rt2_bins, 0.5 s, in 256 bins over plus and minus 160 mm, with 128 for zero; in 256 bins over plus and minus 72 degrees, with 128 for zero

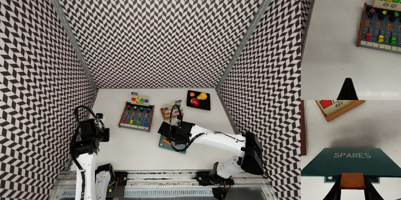R 208 -84 145, 47 -12 -87, -24 -97 0, 34. L 214 335 187, 65 1 -76, 0 -100 -1, 0. Camera -123 71 879, 64 0 -77, -1 -100 0

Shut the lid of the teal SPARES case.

0 101 137 92 127 125 130 174 128 128 128 128 128 128 255
